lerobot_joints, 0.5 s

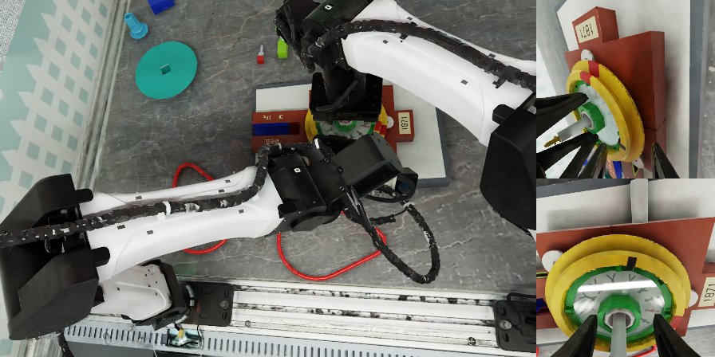R joints 46 131 118 -78 1 49, 311 12 91, 1 -3 -100, -6 -100 3, 52. L joints -63 93 54 -25 -30 45, 245 26 89, 63 -9 -77, -76 14 -63, 36. Camera -1 3 712, 31 21 -93, 7 -98 -20
{"right_j1.pos": 46.1, "right_j2.pos": 131.1, "right_j3.pos": 118.4, "right_j4.pos": -77.6, "right_j5.pos": 1.3, "right_j6.pos": 48.6, "right_grip.pos": 56, "left_j1.pos": -62.7, "left_j2.pos": 93.5, "left_j3.pos": 54.5, "left_j4.pos": -24.8, "left_j5.pos": -29.8, "left_j6.pos": 45.4, "left_grip.pos": 39}

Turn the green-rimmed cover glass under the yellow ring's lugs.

{"right_j1.pos": 45.9, "right_j2.pos": 131.4, "right_j3.pos": 118.0, "right_j4.pos": -76.6, "right_j5.pos": 0.8, "right_j6.pos": 48.9, "right_grip.pos": 57, "left_j1.pos": -62.3, "left_j2.pos": 95.2, "left_j3.pos": 54.7, "left_j4.pos": -24.2, "left_j5.pos": -29.3, "left_j6.pos": 45.1, "left_grip.pos": 38}
